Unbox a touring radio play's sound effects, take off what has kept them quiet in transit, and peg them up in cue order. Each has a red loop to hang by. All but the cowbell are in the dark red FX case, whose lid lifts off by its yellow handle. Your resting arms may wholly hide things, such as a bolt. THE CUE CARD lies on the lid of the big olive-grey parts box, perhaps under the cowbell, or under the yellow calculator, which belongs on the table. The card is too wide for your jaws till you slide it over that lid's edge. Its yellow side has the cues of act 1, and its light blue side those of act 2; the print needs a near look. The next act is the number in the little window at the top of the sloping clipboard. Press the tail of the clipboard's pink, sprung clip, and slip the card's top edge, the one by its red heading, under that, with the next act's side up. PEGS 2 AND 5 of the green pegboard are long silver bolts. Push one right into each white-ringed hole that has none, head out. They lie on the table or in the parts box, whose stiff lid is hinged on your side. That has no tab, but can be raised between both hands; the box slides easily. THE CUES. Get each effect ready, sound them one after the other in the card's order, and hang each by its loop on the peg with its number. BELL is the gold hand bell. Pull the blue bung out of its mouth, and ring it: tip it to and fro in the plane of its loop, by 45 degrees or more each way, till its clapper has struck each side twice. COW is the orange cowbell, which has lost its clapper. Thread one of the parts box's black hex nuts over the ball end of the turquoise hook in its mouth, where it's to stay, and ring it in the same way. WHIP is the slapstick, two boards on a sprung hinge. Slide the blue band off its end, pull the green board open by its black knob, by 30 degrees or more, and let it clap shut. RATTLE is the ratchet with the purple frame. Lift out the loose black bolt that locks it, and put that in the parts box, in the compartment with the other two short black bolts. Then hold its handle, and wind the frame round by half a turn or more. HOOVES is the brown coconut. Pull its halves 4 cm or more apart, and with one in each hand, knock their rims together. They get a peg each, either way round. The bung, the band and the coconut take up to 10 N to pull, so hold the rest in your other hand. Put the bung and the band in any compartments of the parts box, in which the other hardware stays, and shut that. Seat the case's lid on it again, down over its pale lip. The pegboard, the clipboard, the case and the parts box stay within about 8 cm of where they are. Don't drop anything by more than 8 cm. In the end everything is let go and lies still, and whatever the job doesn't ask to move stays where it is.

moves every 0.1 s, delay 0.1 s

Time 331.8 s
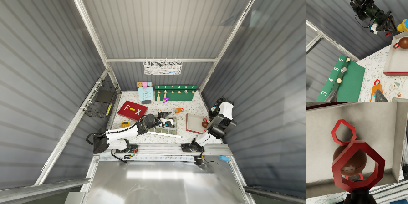C551 R631692342507600497593492465017 L533647334592505540523574437044

R429453502515523514490
R428454502515524514490
R429455502515524515490
R431454503516525515490
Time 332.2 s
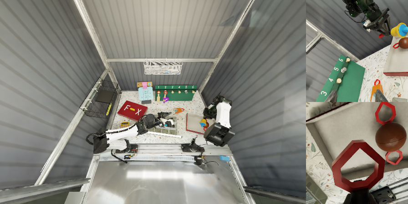C551 R610680344497599512585509448017 L533647334592505540523574437044

R432453503516525515490
R433452504517526515490
R434452505517526515490
R437452506517527516490
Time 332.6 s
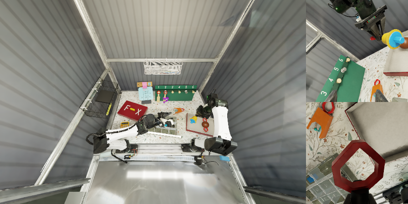C551 R587669345489596527572526436017 L533647334592505540523574437044

R443453509518528515490
R449454512518529514490
R458457514517528513490
R466458516517527512490
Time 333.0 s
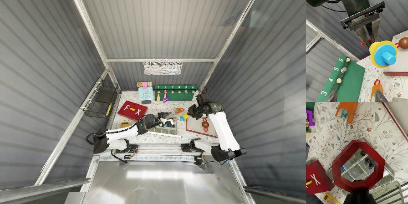C551 R563658344484590540555542428017 L533647334592505540523574437044

R483466517515522509490
R494473516512517506490
R502479515510512504490
R501480513510508503490
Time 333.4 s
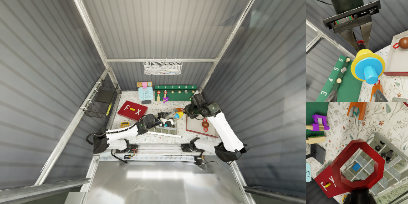C551 R559654346487588546541547422017 L533647334592505540523574437044

R500480511510504503490
R499480510510503503490
R498482508509501503490
R498488505506500502490
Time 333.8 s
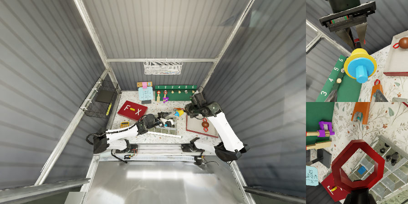C551 R559651349488585552537552423017 L533647334592505540523574437044

R499493502503500501490
R499497500
hold
hold
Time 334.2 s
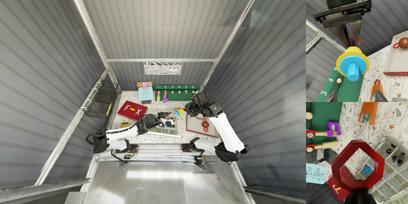C551 R559649350487583554537555425017 L533647334592505540523574437044

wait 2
L507498505502499499500
L512497508503498499500
L517496510504497499500
L514492509504498498500
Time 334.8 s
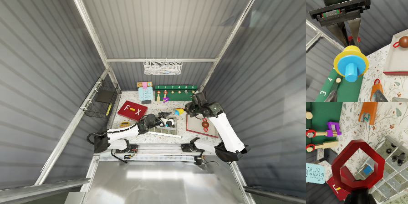C551 R558649350487583554537555425017 L535648335591506541523575438044

L511487508504498496500
L510486506504499496500
L511487506503499496500
L511490506503500497500
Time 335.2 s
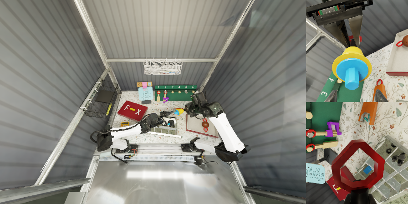C551 R558649350487583554537555425017 L538648338590505543524576439044

L511490506503500497500
L511490506503500497500
L510491504502500497500
L507491503502500498500
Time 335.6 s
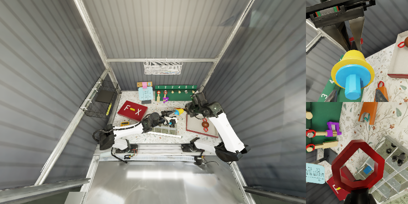C551 R558649350487583554537555425017 L541648339590505543525576440044

L504491502502500498500
L503491502502500498500
L503493501
L503494501
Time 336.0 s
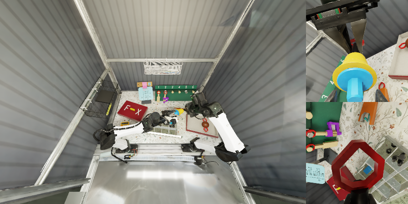C551 R558649350487583554537555425017 L541647339590504543525576440044

L503495501
L502497501501500499460
L501498501501500499460
L501498500501500499477
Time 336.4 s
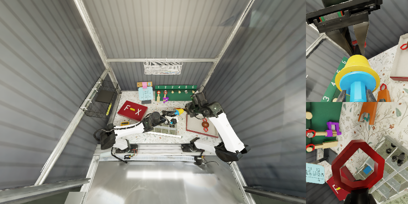C551 R559649349487583554537555425017 L542646339590503543525576441020

L500498500501500499485
L500498500500500499485
L500498500500500499485
L500498500
L500498500
L500498500
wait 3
R503499502502499496490 L499498500499502502490
R507497505503498492490 L499497500498505504490
R510495508505497488490 L499496499497507506490
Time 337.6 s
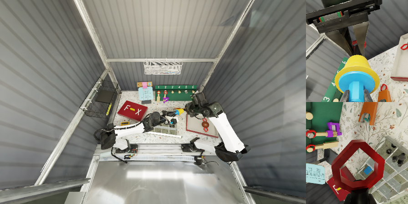C551 R559649350487583555537555425017 L542646340590503543525577441016

R513495509506497484490 L498497499496509508490
R512497507505496484490 L498499497496510509490
R511498506504495484490 L498501495496511510490
R511503502501501492490 L497500494499503502490
